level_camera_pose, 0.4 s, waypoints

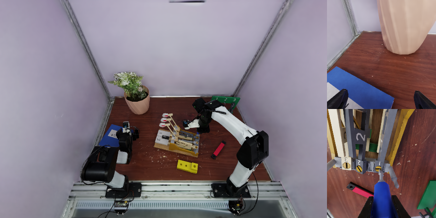R 223 726 427, -1 100 6, 6 -6 100, 23. L -257 789 482, -18 28 94, 98 8 17, 86. Camera 884, -1 77 64, 100 1 0
R556681357499600506506494600023 L436697371482528594598508517086

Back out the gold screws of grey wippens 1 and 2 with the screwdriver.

R555680355501600503586498551012
